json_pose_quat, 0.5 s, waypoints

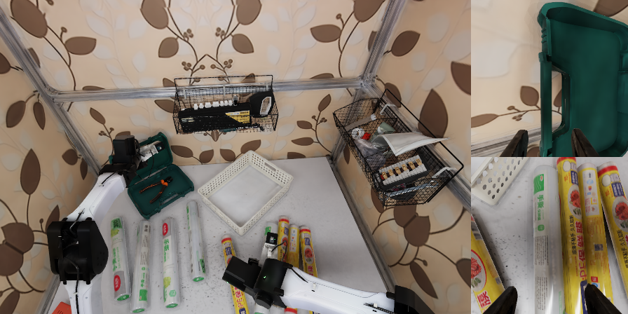R 200 -152 119, 54 -19 -82, -31 -95 1, 65. L 643 302 225, 88 18 -45, -39 -27 -88, 42. Camera -55 -57 869, 70 -3 -72, -7 -100 -2
{"right": {"position": [0.200, -0.152, 0.119], "rotation": [0.053, 0.943, -0.147, 0.295], "gripper": 0.065}, "left": {"position": [0.643, 0.302, 0.225], "rotation": [0.375, -0.706, 0.475, -0.369], "gripper": 0.042}}

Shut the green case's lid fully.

{"right": {"rotation": [0.054, 0.943, -0.147, 0.295], "gripper": 0.066}, "left": {"position": [0.644, 0.307, 0.224], "rotation": [0.379, -0.706, 0.470, -0.370]}}
